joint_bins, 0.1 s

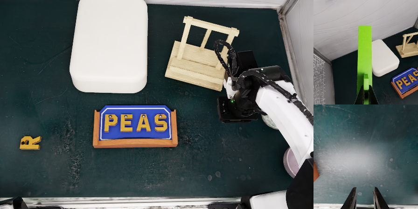R joints 9 90 66 -66 0 8, 264 -263 106, 0 0 -100, 1 -100 0, 26. L joints 14 72 116 -77 29 27, 269 288 478, 84 -28 -47, -40 -90 -16, 7. Camera -5 5 860, 38 -7 -92, -3 -100 7

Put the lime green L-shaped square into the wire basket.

128 128 128 128 128 128 69 139 134 140 124 132 128 0
